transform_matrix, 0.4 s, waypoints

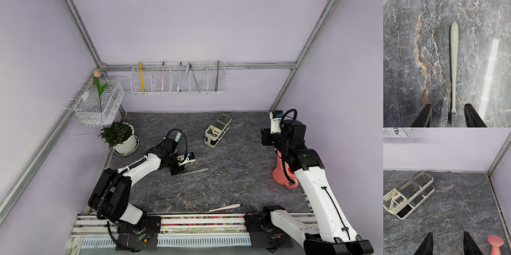R 326 -295 311, 86 -1 -51, 1 -100 3, 35. L 258 95 69, 12 -52 -85, -97 -23 0, 39. Camera -114 54 884, 63 -1 -78, -1 -100 0
right matrix: 0.511 0.009 0.859 0.326 0.030 -1.000 -0.007 -0.295 0.859 0.029 -0.511 0.311; gripper: 0.035
left matrix: 0.197 -0.973 0.121 0.258 -0.825 -0.231 -0.515 0.095 0.529 0.002 -0.848 0.069; gripper: 0.039

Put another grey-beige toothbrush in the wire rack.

right matrix: 0.590 -0.031 0.807 0.300 -0.013 -0.999 -0.030 -0.315 0.807 0.007 -0.590 0.289; gripper: 0.036
left matrix: 0.189 -0.978 0.094 0.254 -0.822 -0.210 -0.529 0.093 0.537 0.023 -0.843 0.071; gripper: 0.040
